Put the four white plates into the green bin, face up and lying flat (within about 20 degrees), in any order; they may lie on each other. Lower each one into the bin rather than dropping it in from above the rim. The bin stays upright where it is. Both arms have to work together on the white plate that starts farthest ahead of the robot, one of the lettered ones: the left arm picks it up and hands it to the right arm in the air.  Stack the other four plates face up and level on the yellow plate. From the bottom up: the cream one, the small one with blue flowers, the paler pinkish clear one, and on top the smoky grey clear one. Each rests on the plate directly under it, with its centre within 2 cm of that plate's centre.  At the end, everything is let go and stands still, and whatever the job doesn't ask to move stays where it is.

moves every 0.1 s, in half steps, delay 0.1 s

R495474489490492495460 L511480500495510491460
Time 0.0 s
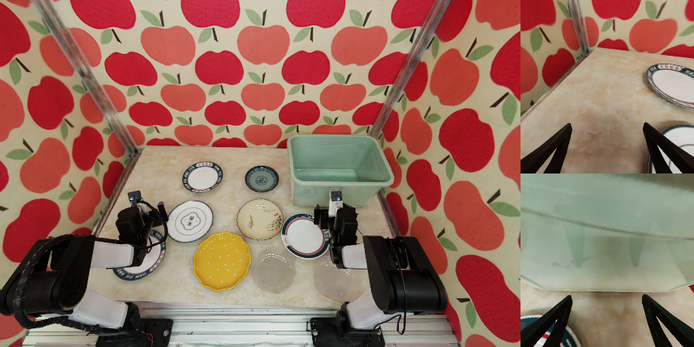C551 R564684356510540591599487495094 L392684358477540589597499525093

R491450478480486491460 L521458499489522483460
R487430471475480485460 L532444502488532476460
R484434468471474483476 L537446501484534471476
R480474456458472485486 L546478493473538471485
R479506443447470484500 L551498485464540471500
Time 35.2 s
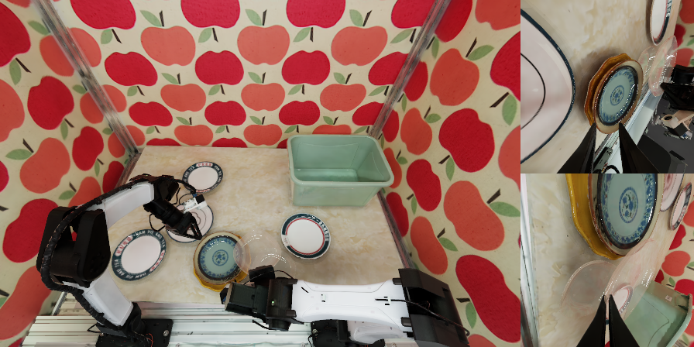C551 R496679293486580559480440577005 L445680324562574472565432466029

R394458509498448516497 L459510555491464503500
R396460509497448514497 L465508568494462500500
R396460507497446514497 L469506578500458497500
R396462507495446513497 L470504583502458496500
R398462505494446511497 L469504584503456494500
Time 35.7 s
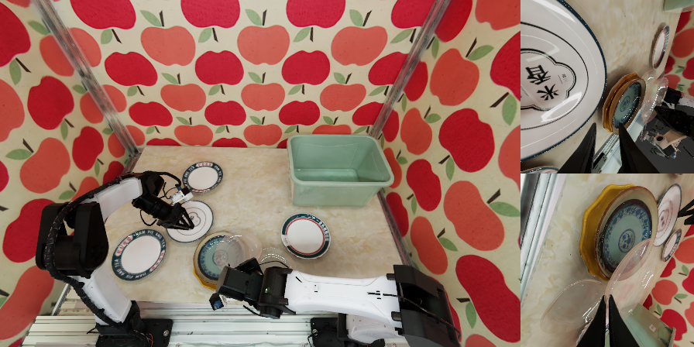C551 R485678295474583549457445572005 L437682334567572484571431486029

R416462504497460514497 L469504590504456496500
R433464502499472517497 L469504590504454496500
R450466500502484520497 L469502592506454495500
R453466503504490519497 L467502594506454495500
R454466507504492521497 L466500595506454495500
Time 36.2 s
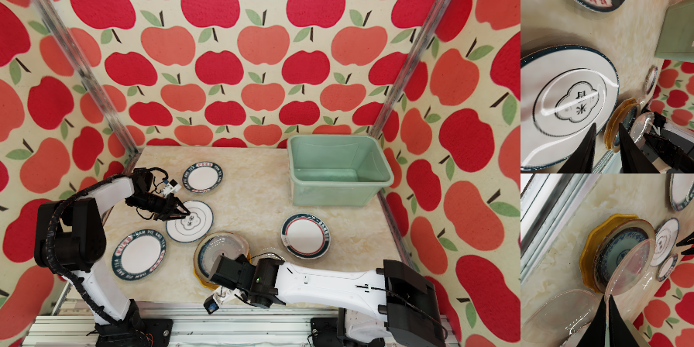C551 R479678295469586540444450566005 L431683348572569504569428506029

R454464507504494521497 L466500598507454493500
R460468507505496520497 L466498598510454493500
R467472506504498516497 L464498599510452493500
R479482506502500511497 L466502598510452493500
R489490502501500507497 L464508594509452492500
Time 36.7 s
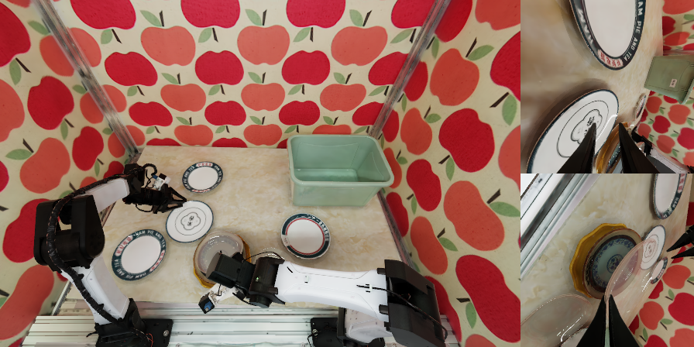C551 R475675295463584541445445563005 L425684361571566523562425523029

R496496501 L475508570507466496500
L472508567507466496500
L474506566509468497500
R503502500 L471508563510468499500
R504502499 L474508552510476502500
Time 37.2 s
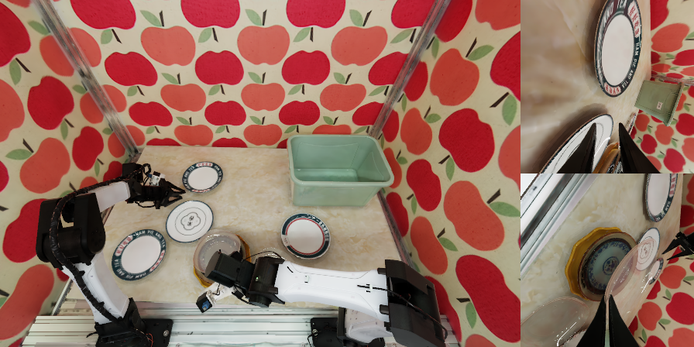C551 R473673296461582541447443563005 L421686372568561540550421535029

R503502500 L474508549510478505500
R503502500 L476506547508478506500
R503502500 L473508544508478506500
L475508540508480506500
L475508540508480506500
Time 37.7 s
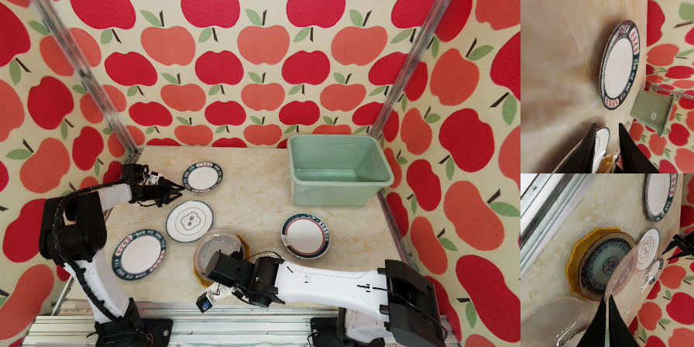C551 R473673296461582541447443563005 L419688377566559547544420540029

R503502500 L475508540510480507500
L475506540510480507500
L476504536508484509500
L479500530508488509500
L482498528508490509500
